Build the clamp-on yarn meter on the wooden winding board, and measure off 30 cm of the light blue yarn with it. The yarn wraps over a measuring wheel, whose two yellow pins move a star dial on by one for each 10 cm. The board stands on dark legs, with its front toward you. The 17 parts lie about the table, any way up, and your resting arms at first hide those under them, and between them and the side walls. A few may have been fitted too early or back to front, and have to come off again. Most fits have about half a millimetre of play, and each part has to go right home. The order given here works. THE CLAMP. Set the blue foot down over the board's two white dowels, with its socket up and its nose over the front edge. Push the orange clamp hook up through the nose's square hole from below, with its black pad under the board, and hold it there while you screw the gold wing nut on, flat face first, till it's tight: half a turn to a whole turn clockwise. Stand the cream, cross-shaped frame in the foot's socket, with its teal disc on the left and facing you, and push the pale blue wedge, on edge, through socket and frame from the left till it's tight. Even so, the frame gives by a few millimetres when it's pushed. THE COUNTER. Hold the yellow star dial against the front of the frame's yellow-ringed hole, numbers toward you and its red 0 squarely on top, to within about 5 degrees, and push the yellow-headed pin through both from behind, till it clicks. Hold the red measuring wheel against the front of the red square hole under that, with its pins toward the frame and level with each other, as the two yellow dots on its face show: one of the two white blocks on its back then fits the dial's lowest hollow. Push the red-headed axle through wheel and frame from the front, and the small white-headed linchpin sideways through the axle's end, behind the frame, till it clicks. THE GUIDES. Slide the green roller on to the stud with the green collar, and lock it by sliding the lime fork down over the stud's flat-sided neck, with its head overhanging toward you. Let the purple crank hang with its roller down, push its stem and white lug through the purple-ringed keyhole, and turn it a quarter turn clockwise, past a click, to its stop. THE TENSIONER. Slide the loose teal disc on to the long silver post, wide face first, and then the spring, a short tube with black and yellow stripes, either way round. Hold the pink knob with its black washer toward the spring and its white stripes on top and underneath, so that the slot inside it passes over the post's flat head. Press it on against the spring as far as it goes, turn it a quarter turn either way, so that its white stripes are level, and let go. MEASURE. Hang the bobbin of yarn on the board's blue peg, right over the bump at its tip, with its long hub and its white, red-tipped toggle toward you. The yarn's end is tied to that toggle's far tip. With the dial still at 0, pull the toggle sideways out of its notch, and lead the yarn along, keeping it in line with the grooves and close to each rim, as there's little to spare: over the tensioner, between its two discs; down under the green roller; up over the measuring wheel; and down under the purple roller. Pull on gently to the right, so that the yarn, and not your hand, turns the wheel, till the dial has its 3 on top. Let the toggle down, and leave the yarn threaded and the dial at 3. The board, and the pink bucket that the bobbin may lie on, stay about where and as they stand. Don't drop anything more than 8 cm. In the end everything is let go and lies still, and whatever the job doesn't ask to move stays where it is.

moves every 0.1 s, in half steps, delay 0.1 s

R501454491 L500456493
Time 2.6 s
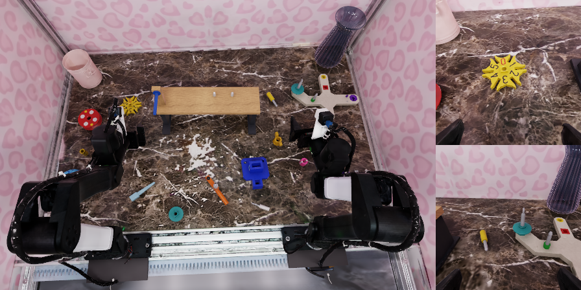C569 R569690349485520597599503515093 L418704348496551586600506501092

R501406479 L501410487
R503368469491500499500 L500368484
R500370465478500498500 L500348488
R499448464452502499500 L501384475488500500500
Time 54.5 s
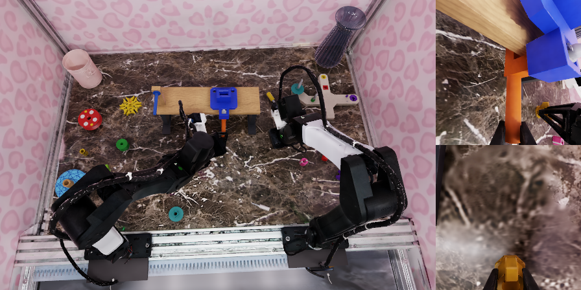C569 R550715338495597523597499526023 L502699336552550569570429499013

L501470514511494493490
L501470514511494493490
L496472514510490495490
L491476515508486495490
L491476515508486495490
L491476515508486495490
L491476515509486494490
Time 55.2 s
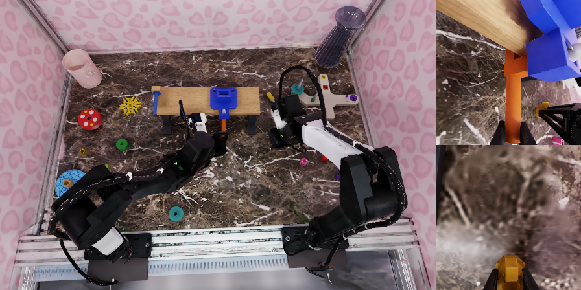C569 R550715338495597523597499526023 L502699336551550570570429499013

L491476515509486494490
L491476515509486494490
L491476515509486494490
L500500500500500500490
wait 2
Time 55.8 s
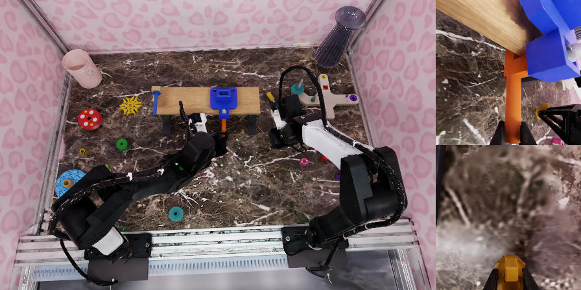C569 R550715338495597523597499526023 L502699336551550570570429500013

hold
R499472502
R498442503
R498400503
R499364506
R479350504503494502490
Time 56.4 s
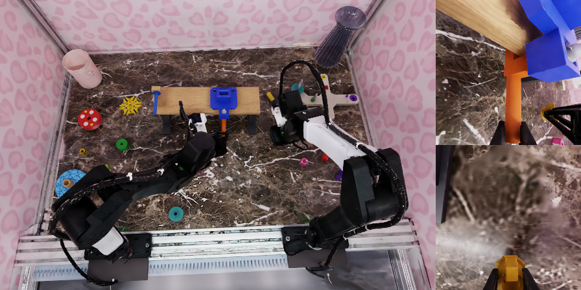C569 R550706339495597522597499526023 L502699336551550570570429500013

R463356496502488501490
R431382493496480500490
R412402491494472499490
R402416496494470499490
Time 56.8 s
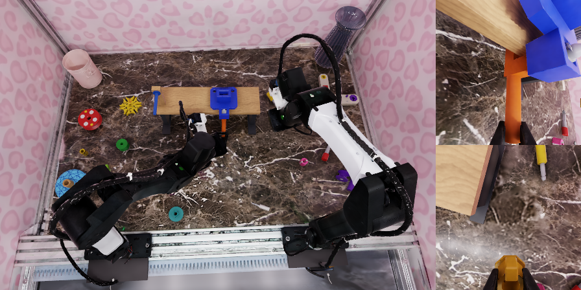C569 R540683343491596527594500534023 L502699336551550570570429500013

R402430499492470498490
R403432502492470498490
R402426503492468498490
R406450501495474497490
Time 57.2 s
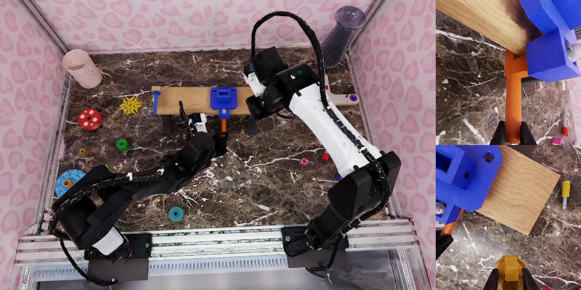C569 R523671347486596525587500549023 L502699336551550570570429500013

R414478499493480496490
R430504492491486495490
R454508495491492495490
R464512497495496497490
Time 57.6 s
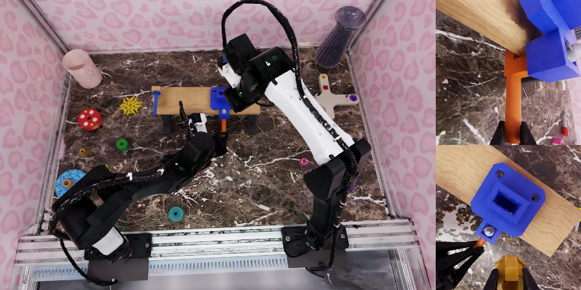C569 R509669349485596522582500557023 L502699336551550570570429500013

R469512500
R467514504
R467514504
R469512505
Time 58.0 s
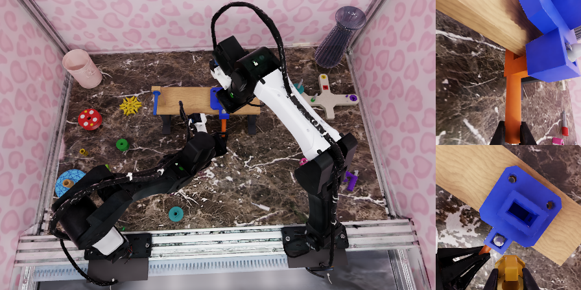C569 R506673349486597520582500558023 L502699336551550570571429500013

R474504508
R479502508
R483504508504502505490
R487508506
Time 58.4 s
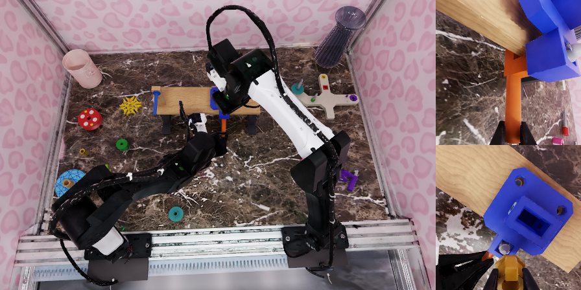C569 R504674349486597520582500557023 L502699336551550570571429499014

R489516503
R491512499
R490500501
R490490501
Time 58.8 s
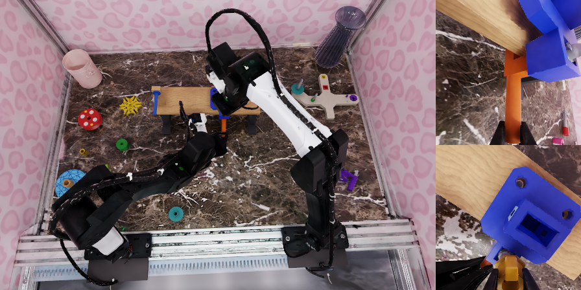C569 R503678349487597519582500557023 L502699336551550570571429499014

R491488499
R492490498
R492490498
R495490497
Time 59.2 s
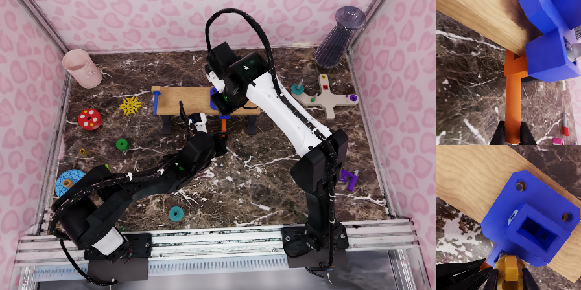C569 R503678350486597520582500557023 L502699336551550570571429499014

R495490497
R498490496
R499490497
R501490498
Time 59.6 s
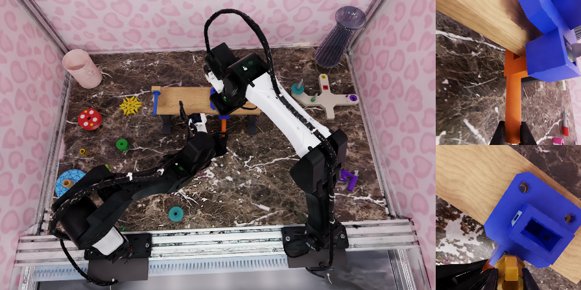C569 R502678350486597520582500557023 L502699336551550570571429499014

R500490500
R500492500
R500496500
hold
hold
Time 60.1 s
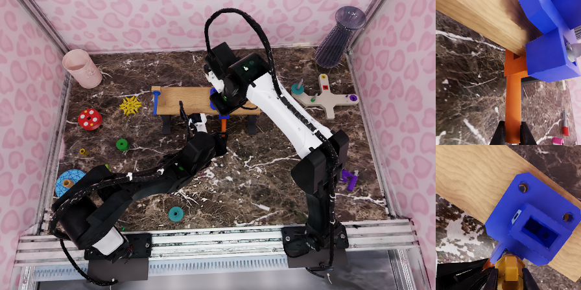C569 R502677350485597521582500557023 L502699336551550570571429499014

R498504499 L501502498503496502490
R495508497 L501504498507494504490
R495512497 L497506501510492503490
R495510497 L497506501510492503490
R496508500 L497506501508492502490
R497504501 L497506501508492502490
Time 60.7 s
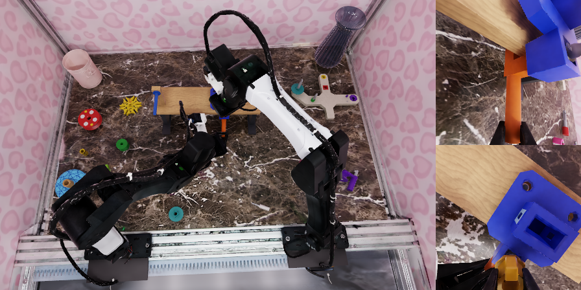C569 R502678349485597521582501557023 L502699336551550570571429499014

R497504501 L497506501508494502490
R498504499 L497506501508494502490
R500504500 L497504501508494502490
L497502501506494501490
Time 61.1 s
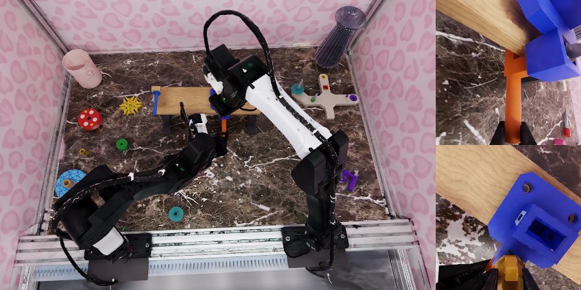C569 R501678349485597521582501557023 L502699336550549571571430499014

L497502501503496502490
L497502501
L497502501
R500506500
R500512500
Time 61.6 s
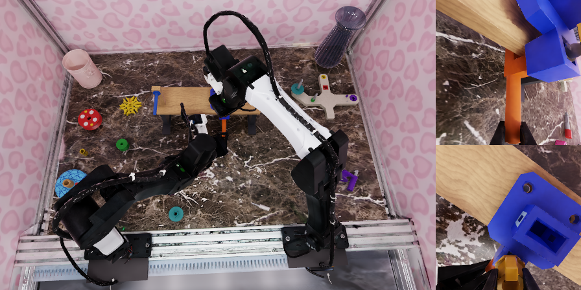C569 R501678349485597521582501557024 L502699336549549572572430499014

R500512500
R499514502 L497502501
R500514504 L497502501
R500514504
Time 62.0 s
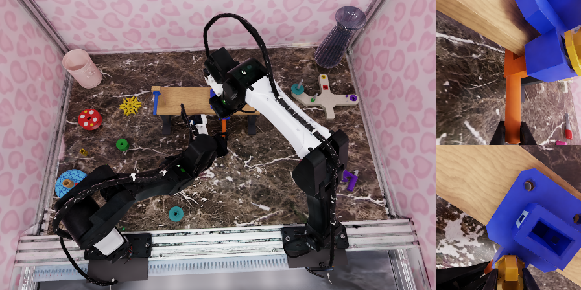C569 R502680349485597521582501557024 L502699336548549573572431498014

R500520504
R500526504
R500526504
R499526506
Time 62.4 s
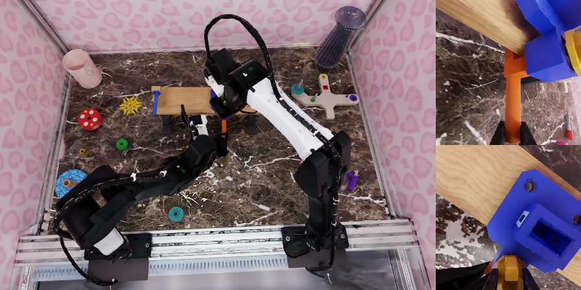C569 R502680348484596522582501557024 L502699336548548573572431498014

R499526506
R499526506
R499526506
R499526506
R499526506
R499526506
R500524504
R500524504
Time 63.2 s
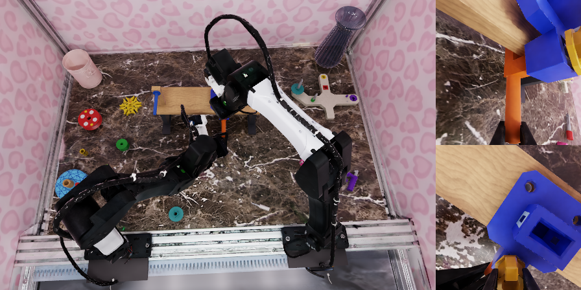C569 R501680349483596523582501557024 L502700336548548573572431499014

R502524504
R502524504
R502518504497500493490
R501510503497500493490
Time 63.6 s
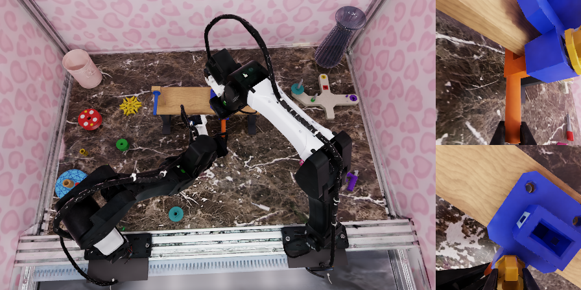C569 R501682349484596522582500557024 L502700336548548573572431499014

R502494501
R502474501
R502472501
R502474501
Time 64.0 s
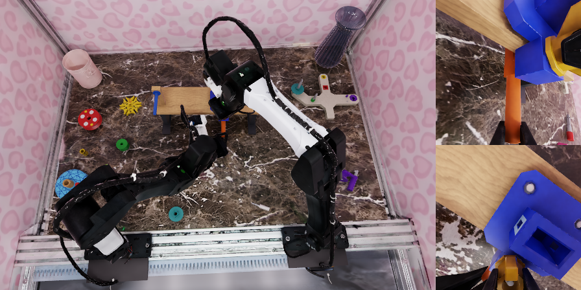C569 R501683349486597520582500557024 L502700336548548574572431499014

R502474501
R502474501
R502474501
R502474501
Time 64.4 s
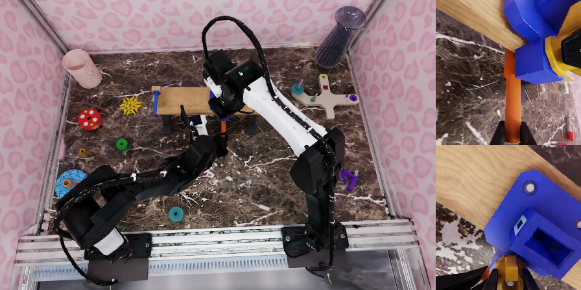C569 R501683349486597520582500557024 L502700336548548574572431499014

R502476501
R502484501
R502488501
R499492502
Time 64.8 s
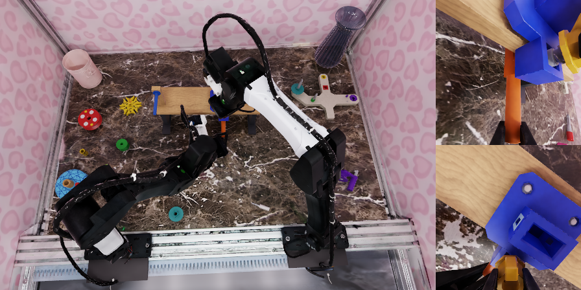C569 R501681349486597520582500557024 L502700336548548574572431499014

R499492502
R500494500
hold
hold
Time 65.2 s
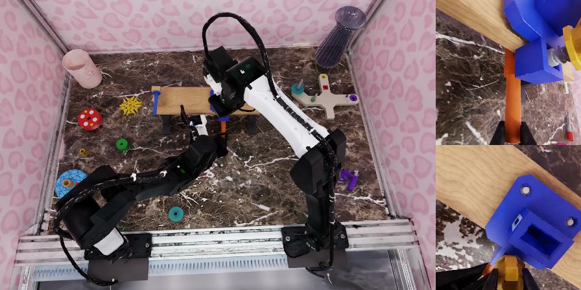C569 R501680350486597521582499557024 L502700336548548574572431499014

hold
R500504500
R500510500
R500512500
R500518500
R500524500
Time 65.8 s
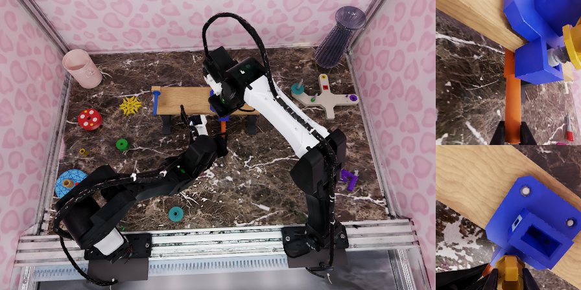C569 R501680350486597522582499557024 L502700336548548574572431499014

R500526500
R500526500
R500526500
R500526500
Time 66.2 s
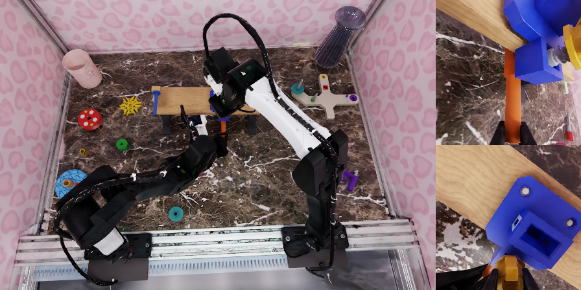C569 R501680350485596523582499557024 L502700336548548573572431499014

R500526500
R500524500
R500524500
R500522500
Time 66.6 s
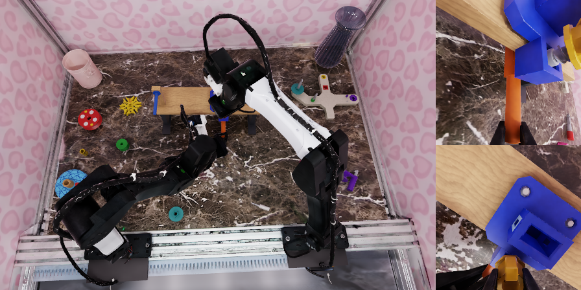C569 R501681350485596523582499557024 L502700336548549573572431499013

R500524500
R501518498
R500512496
R500506496
R501502494
R501502494
R500502496
R500502496
R500502496
R500502496
R500502496
R500502496
R500502496
R500502496
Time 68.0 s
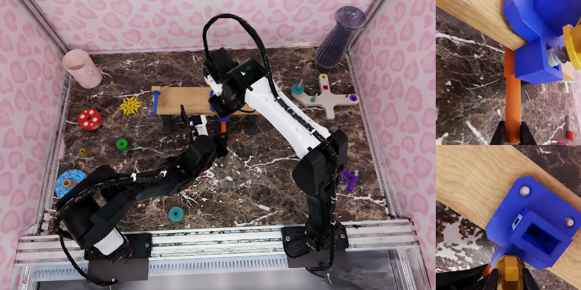C569 R501680350486596522582499557024 L502700336548549573572431499013

R500502496
hold
hold
hold
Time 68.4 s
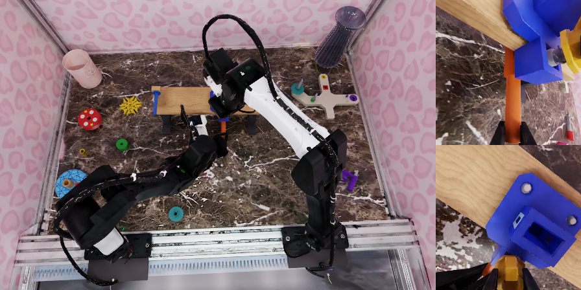C569 R501681349486597521582499557024 L502700336548549573572431499013

hold
R500504500
R500510500
R500512500
R498516499
R500520500
R500516500
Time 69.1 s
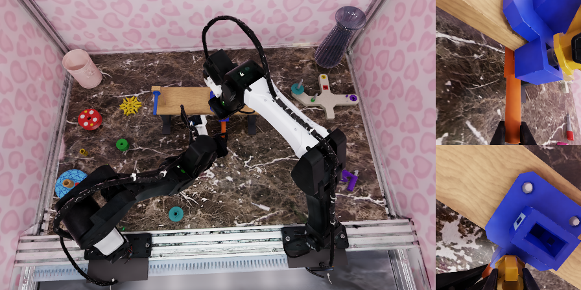C569 R501683349486597521582499557024 L502700336548549573572431499013

R500510500
R500504500
R500504500
R500504500
R500504500
R500504500
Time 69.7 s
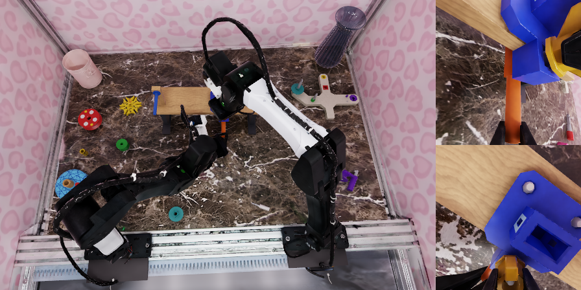C569 R501683349486597521582499557024 L502700336548549573572431499013

R500504500
R500504500
R500504500
R500504500
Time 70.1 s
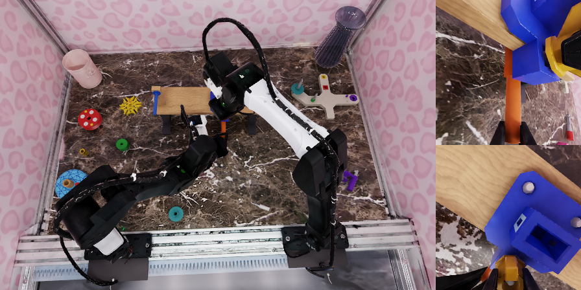C569 R501683349486597522582499557024 L502700336548549573572431499013

R502510497497512498490
R504514493495524497490
R504516493493524496490
R504516493493534496490
R504516493493544496490
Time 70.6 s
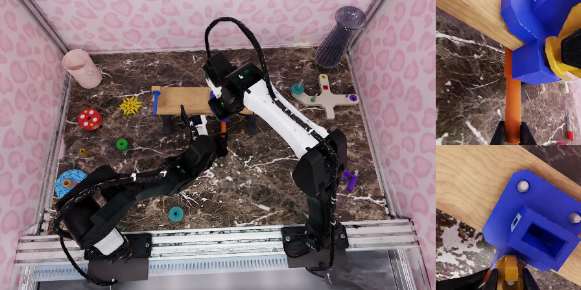C569 R501683349487597523587500549024 L502700336548549573572431499013

R504516493493552496490
R503516495494556494490
R503516495494558494490
R503516495493560496490
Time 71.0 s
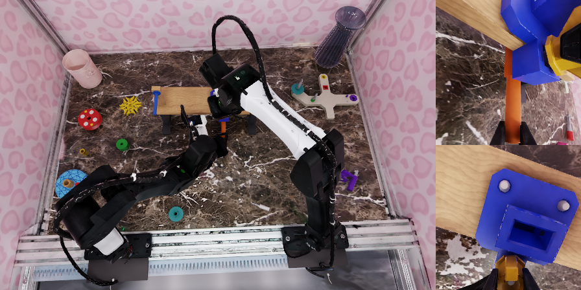C569 R501683349493597525597500526024 L502700336548549573572431499013

R503516495493562496490
R503516495495562497490
R503516495495562497490
R501516494495560497490
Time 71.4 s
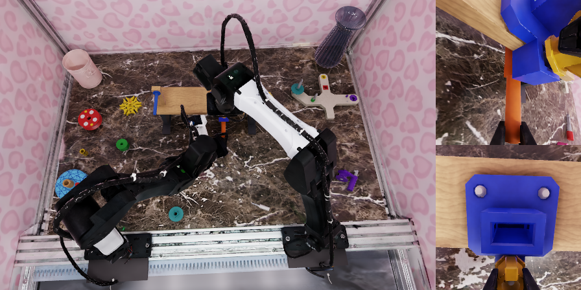C569 R501683350501597525600500494024 L502700336548549573572431499013

R501516494495560497490
R501516494496560495490
R501516494496562495490
R500516496498562496490
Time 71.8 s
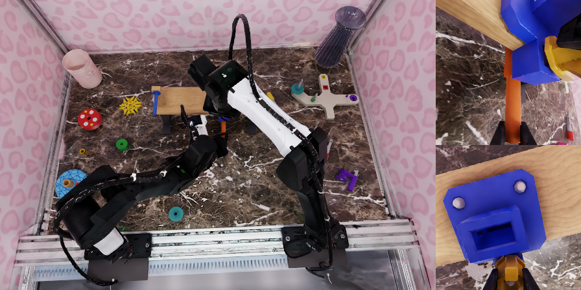C569 R501683350508597523595500469024 L502700336548549573572431499013

R500512496498560499490
R501510498498560499490
R501506498503560502490
R501504498507560504490
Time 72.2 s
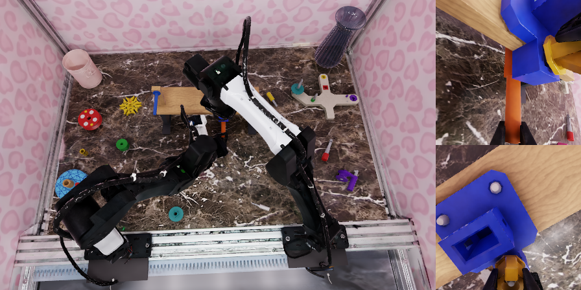C569 R502684350514597520582500443024 L502700336547549573572431499013

R500504500508544502490
R499504502506526501490
R498502503505514499490
R498504503504508498490
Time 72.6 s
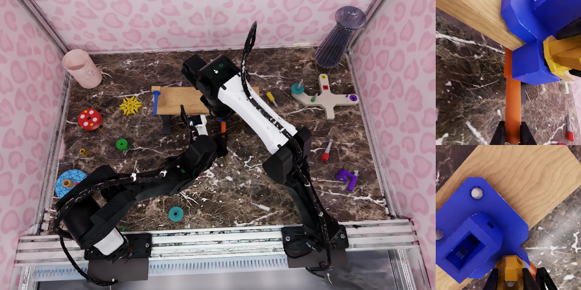C569 R502684350515597520572503430024 L502700336548549573572431499013

R499504502
R499504502
R498502503
R498502503
